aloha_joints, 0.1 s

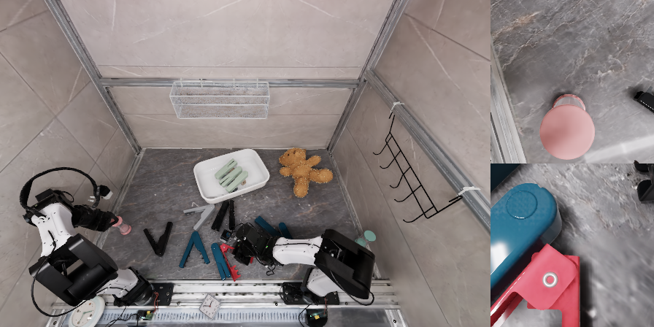R joints 59 83 26 6 -6 -7, 156 -20 17, 24 58 -78, 92 -38 0, 29. L joints 49 80 66 -65 22 63, 229 468 151, 40 -12 -91, -27 -96 1, 67. Camera -114 -56 884, 65 -1 -76, -1 -100 1
[0.861, 1.400, 1.157, -1.143, 0.388, 1.099, 0.73, 1.038, 1.454, 0.452, 0.103, -0.100, -0.118, 0.32]

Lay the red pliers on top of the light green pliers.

[0.861, 1.400, 1.157, -1.143, 0.388, 1.099, 0.74, 1.035, 1.457, 0.454, 0.105, -0.103, -0.118, 0.28]
